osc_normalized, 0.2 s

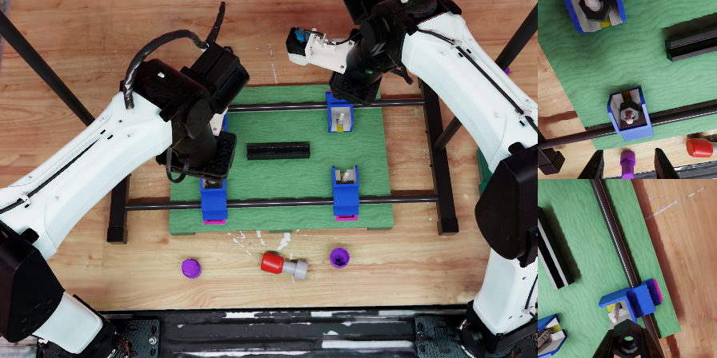R 387 -94 133, 13 26 -96, 94 -34 4, 22. L 256 121 122, 1 0 -100, -24 -97 0, 37. Camera -7 3 846, 32 3 -95, -1 -100 -3

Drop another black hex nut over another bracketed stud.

[-0.016, -0.038, -0.089, 0.019, 0.014, 0.004, 0.78, 0.000, 0.000, 0.000, 0.000, 0.000, 0.000, 0.19]
